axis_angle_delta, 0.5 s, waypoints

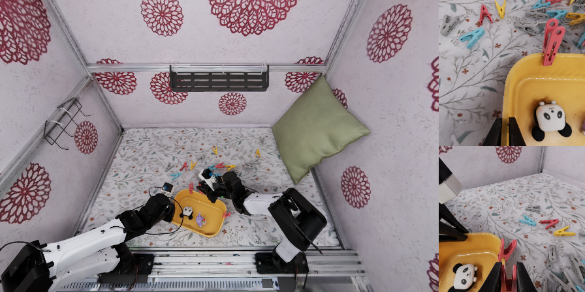R 282 23 120, 37 86 -34, 91 -42 -6, 15. L 220 152 70, 65 -23 -72, -34 -94 0, 7. Camera -127 -61 883, 64 0 -77, -1 -100 0

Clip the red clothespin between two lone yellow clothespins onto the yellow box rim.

right position: -0.3 2.2 1.0; rotation: 0.69 -0.65 0.32 9.6; gripper: 1.0
left position: 0.0 -0.1 0.0; rotation: -0.08 -0.96 -0.28 0.5; gripper: 0.2
